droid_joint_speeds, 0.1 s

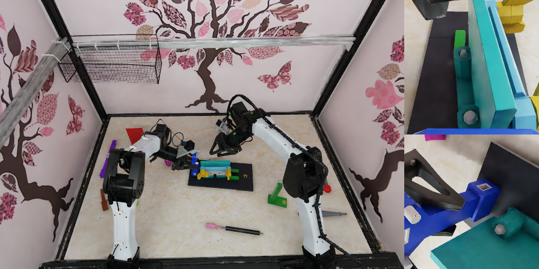R joints 24 130 120 -67 -40 14, 399 -4 142, -10 66 -74, 23 -71 -66, 41. L joints -11 125 89 -48 62 83, 388 84 86, -10 -87 -48, -99 12 0, 30. Camera -126 64 894, 64 -1 -77, -3 -100 0

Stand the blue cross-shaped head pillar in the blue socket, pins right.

[0.00, 0.00, 0.00, 0.00, 0.00, 0.00, 0.55, 0.00, -0.04, -0.10, 0.12, 0.07, -0.02, 0.52]
